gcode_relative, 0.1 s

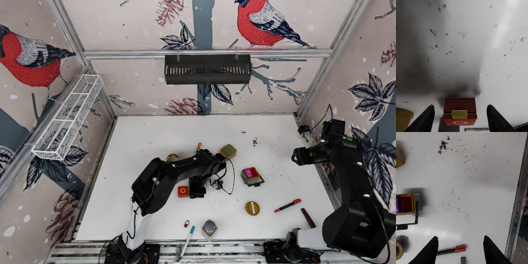R 312 -375 189, 41 7 -91, 17 -99 0, 53. L 246 79 32, -1 33 -94, -100 -3 0, 63. Camera -119 49 883, 64 0 -77, -1 -100 -1

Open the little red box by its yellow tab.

T1 G91 G1 X0.0 Y0.0 Z0.0 A0.0 B0.0 C0.0 S52.2
T2 G91 G1 X0.0 Y0.0 Z0.0 A0.0 B0.0 C0.0 S62.3
